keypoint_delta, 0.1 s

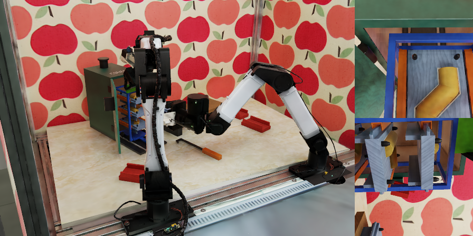R -50 461 1154, -66 0 75, 0 -100 0, 49. L -173 383 1198, -49 72 49, 71 0 71, 46. Camera 632, 0 40 92, 100 0 0

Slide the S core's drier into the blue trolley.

R515497529515509512513494512 L482500518488498491511498514
